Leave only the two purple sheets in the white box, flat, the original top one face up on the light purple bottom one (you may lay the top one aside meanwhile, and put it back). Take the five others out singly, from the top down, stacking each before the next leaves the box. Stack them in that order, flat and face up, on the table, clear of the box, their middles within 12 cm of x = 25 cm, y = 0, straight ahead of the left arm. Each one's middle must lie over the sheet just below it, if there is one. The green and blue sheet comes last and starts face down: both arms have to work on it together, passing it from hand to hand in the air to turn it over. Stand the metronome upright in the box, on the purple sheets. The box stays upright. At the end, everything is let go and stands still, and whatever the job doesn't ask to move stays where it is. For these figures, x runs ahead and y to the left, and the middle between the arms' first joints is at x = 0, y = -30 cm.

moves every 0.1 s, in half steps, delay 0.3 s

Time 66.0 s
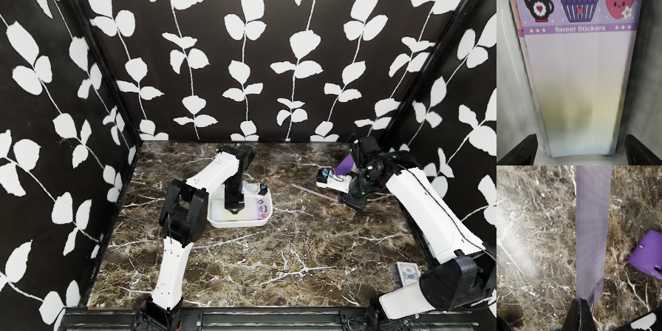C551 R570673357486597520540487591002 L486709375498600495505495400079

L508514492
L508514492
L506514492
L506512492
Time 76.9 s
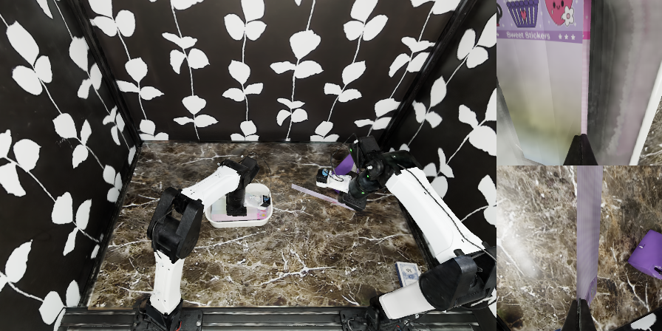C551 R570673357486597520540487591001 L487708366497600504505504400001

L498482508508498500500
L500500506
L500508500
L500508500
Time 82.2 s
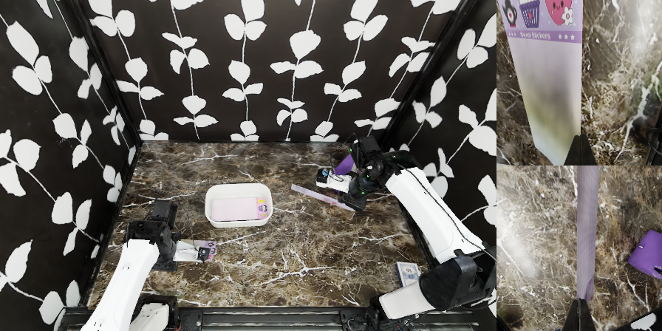C551 R570673357486597520540487591001 L442702321500599514494514401001

L501552522524500499500
L501550522524500499500
L501522518514500499540
L499498512502500500540
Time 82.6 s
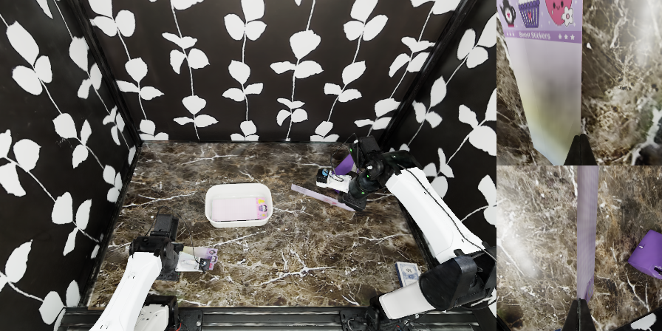C551 R570673357486597520540487591001 L442714319501599517493517402001

L499474514492502500540
L499462516486502501526
L499444526484500501518
L501434526484500503506
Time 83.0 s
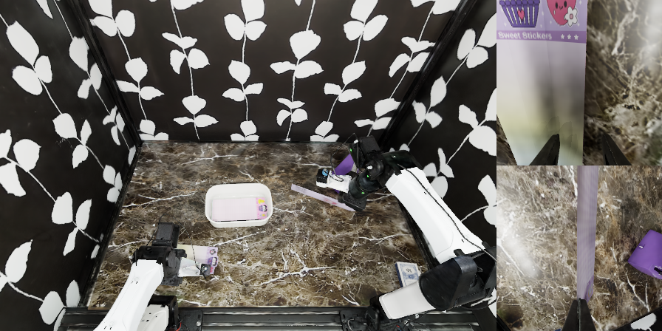C551 R570673357486597520540487591001 L442718319501598518493518402047

L501412528486500503496
L501394530486500503500
L499418514490498502500
L498454494490498502500
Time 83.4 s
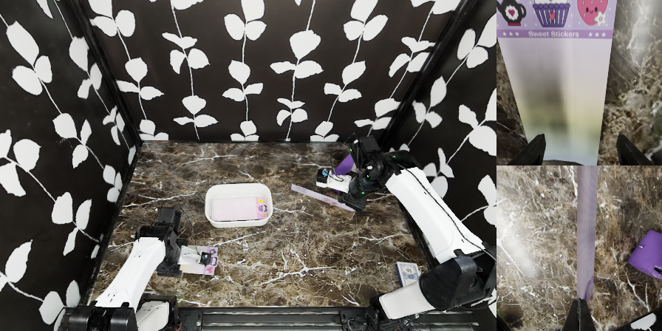C551 R570673357486597520540487591001 L442711325500600509492509401064

L497486474488498503500
L497490476492498502500
L497490486
L498488492
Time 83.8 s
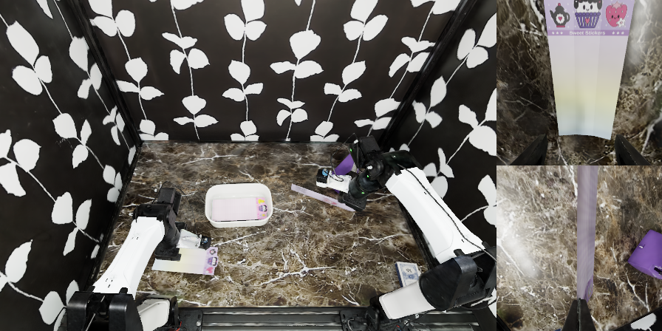C551 R570673357486597520540487591001 L442702328500600506492506401061

L498488494
L498488500
L498490504
L498492504
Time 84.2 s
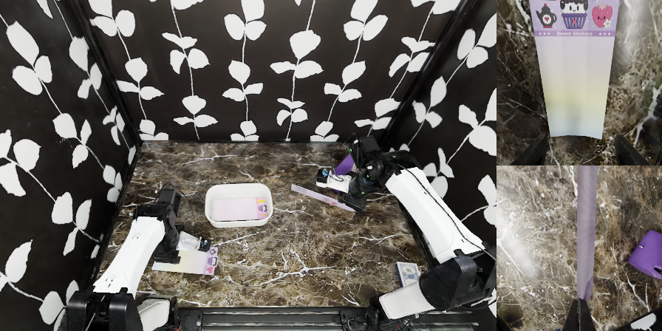C551 R570673357486597520540487591001 L442702326500600503492503400061

L498498504
hold
hold
hold
